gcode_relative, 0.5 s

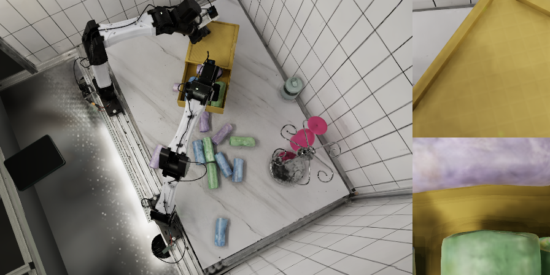R 385 63 181, 26 32 -91, 79 -62 0, 32. L 486 264 236, 69 -6 -73, -8 -100 0, 0. Camera 163 -364 1391, 10 20 -97, 89 -45 0

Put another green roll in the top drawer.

T1 G91 G1 X0.9 Y0.0 Z0.4 A0.4 B-0.1 C0.1 S47.1
